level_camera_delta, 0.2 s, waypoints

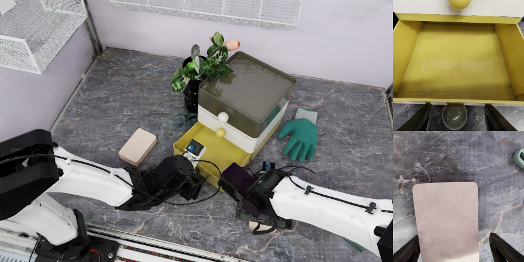R 187 727 262, 28 92 26, 94 -22 -26, 80. L 2 718 375, 50 61 62, 78 -1 -62, 60. Camera 765, 1 81 58, 100 -1 0

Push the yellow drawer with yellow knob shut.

R500437523506503503500 L528479529520501482499
